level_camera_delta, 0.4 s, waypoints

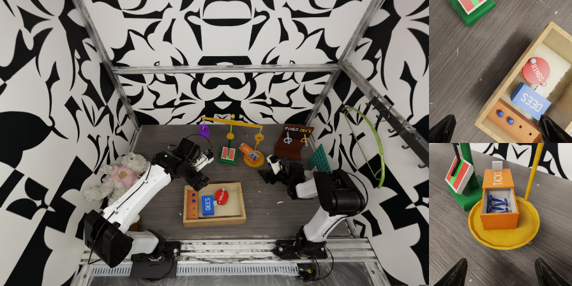R 271 843 502, -55 42 72, 79 -4 62, 71. L -66 700 375, 34 90 28, 64 -1 -77, 88. Camera 903, 0 78 62, 100 0 0

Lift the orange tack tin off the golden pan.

R486488519508497504501 L500500500500500500501
